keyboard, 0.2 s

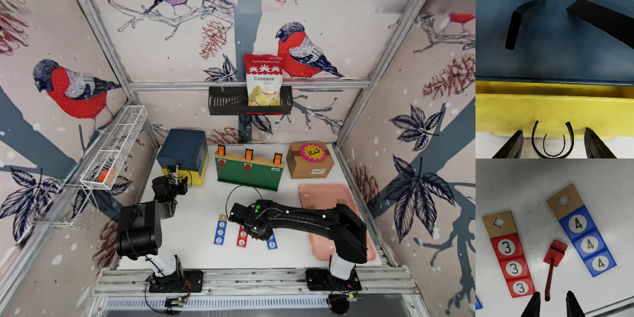R 79 812 282, 7 98 17, 91 0 -41, 26. L -290 798 539, 9 42 90, 100 -2 -9, 54. Camera 899, -1 77 64, 100 1 0

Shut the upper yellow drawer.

R> x1 L> r1 w1
